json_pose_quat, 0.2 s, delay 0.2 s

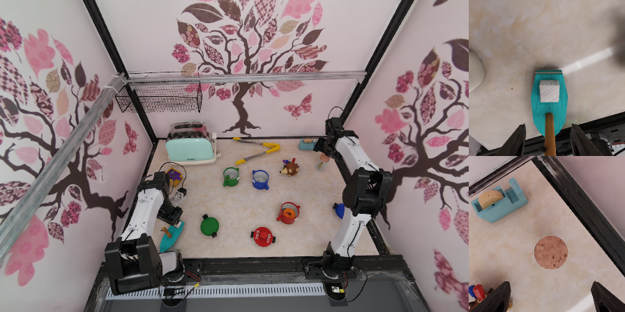R 474 -400 165, 41 -31 -86, -59 -81 1, 82. L 174 333 100, -4 1 -100, -44 -90 1, 43. Camera -139 68 879, 65 0 -76, -2 -100 -1
{"right": {"position": [0.474, -0.400, 0.165], "rotation": [0.086, 0.916, -0.299, 0.253], "gripper": 0.082}, "left": {"position": [0.174, 0.333, 0.100], "rotation": [0.001, -0.974, 0.224, 0.021], "gripper": 0.043}}

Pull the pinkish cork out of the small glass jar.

{"right": {"position": [0.490, -0.413, 0.128], "rotation": [0.086, 0.916, -0.300, 0.252]}, "left": {"gripper": 0.044}}
